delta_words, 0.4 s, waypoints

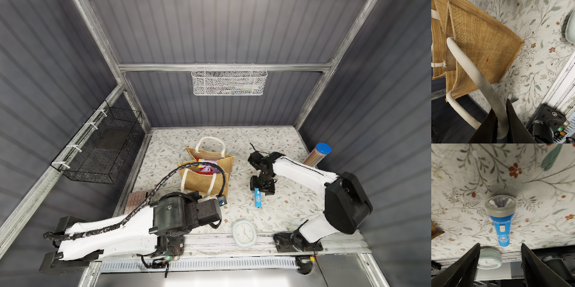R 219 720 263, -2 99 -16, 98 -1 -19, 61. L -72 581 179, 8 82 56, 27 53 -81, 10. Camera 796, 0 78 63, 100 0 0

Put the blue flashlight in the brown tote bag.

R right 3 down 60 away 2 ccw 4 open 1 L right 2 up 2 away 2 tipaway 1 close 10
